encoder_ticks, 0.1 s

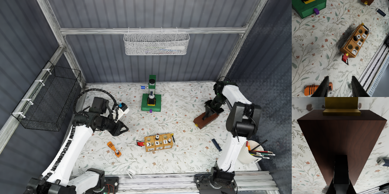R joints -12 119 99 -78 -9 47, 363 -356 87, -12 18 -98, -86 -51 1, 14. L joints -13 66 65 -65 31 22, 222 165 216, 21 -58 -79, -70 -65 29, 35. Camera -122 54 880, 63 -1 -77, -2 -100 -1
1909,3406,3175,1162,1951,2578,14,1896,2804,2791,1311,2396,2297,35

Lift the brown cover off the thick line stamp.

1915,3418,3163,1195,1942,2594,0,1896,2804,2791,1311,2396,2297,35
